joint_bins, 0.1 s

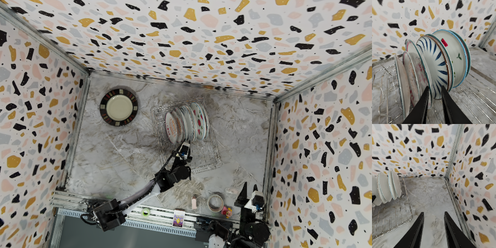R joints -23 46 50 -28 -16 -9, 282 -378 296, 92 -10 -38, -10 -99 4, 36. L joints -54 122 82 14 -41 -16, 427 -84 154, 94 -16 -31, -18 -98 -2, 23. Camera 399 -89 1119, 12 2 -99, 16 -99 0

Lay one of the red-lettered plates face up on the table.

128 128 128 128 128 128 98 128 128 128 128 129 128 0
